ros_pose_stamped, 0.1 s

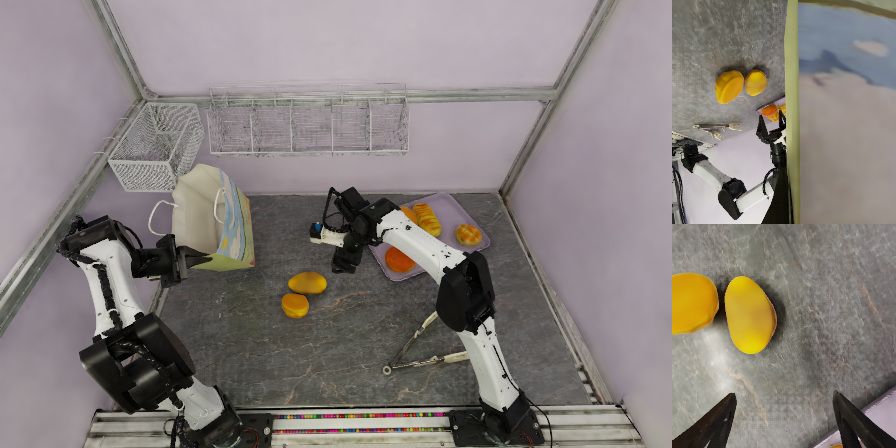R 398 43 111, 12 38 -92, 97 -24 3, 81. L 304 352 254, 46 -66 -60, 88 23 42, 2. Camera -121 57 881, 64 -1 -77, -2 -100 0
right_pose: {position: {x: 0.3979, y: 0.0426, z: 0.1106}, orientation: {x: -0.769, y: -0.605, z: -0.170, w: 0.116}}
right_gripper: {position: 0.0811}
left_pose: {position: {x: 0.3044, y: 0.3516, z: 0.2539}, orientation: {x: 0.612, y: 0.651, z: -0.090, w: 0.439}}
left_gripper: {position: 0.0017}

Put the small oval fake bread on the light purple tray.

right_pose: {position: {x: 0.3828, y: 0.0533, z: 0.1079}, orientation: {x: -0.745, y: -0.637, z: -0.149, w: 0.130}}
right_gripper: {position: 0.0823}
left_pose: {position: {x: 0.3044, y: 0.3517, z: 0.2540}, orientation: {x: 0.612, y: 0.652, z: -0.090, w: 0.439}}
left_gripper: {position: 0.0000}
